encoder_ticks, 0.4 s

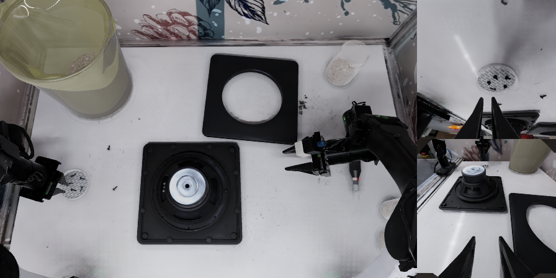R joints -6 118 77 -67 -60 -109, 335 -193 98, -5 88 -48, 100 6 -1, 41. L joints 25 106 71 -64 9 -49, 273 399 56, -9 -20 -98, 96 -27 -3, 15. Camera 147 2 848, 31 1 -95, 0 -100 -1
1983,3389,2929,1283,1368,806,41,2328,3249,2851,1316,2155,1488,15

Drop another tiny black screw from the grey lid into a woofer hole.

1983,3389,2929,1283,1368,806,40,2333,3273,2845,1331,2186,1497,15
